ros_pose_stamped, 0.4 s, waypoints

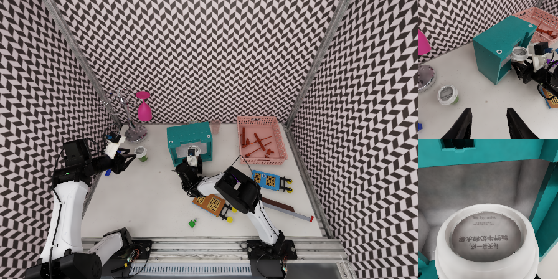R 412 38 93, 97 -3 -23, -3 -100 -1, 51. L 296 278 287, 71 -49 -50, -57 -82 0, 38. Camera -119 -55 878, 64 1 -77, 0 -100 -1
right_pose: {position: {x: 0.4118, y: 0.0383, z: 0.0931}, orientation: {x: 0.784, y: -0.017, z: 0.620, w: 0.004}}
right_gripper: {position: 0.0510}
left_pose: {position: {x: 0.2956, y: 0.2777, z: 0.2869}, orientation: {x: 0.828, y: -0.257, z: 0.475, w: 0.147}}
left_gripper: {position: 0.0385}

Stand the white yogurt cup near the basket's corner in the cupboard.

right_pose: {position: {x: 0.4285, y: 0.0272, z: 0.0864}, orientation: {x: 0.764, y: -0.029, z: 0.645, w: 0.017}}
right_gripper: {position: 0.0486}
left_pose: {position: {x: 0.2957, y: 0.2778, z: 0.2862}, orientation: {x: 0.828, y: -0.259, z: 0.475, w: 0.149}}
left_gripper: {position: 0.0387}
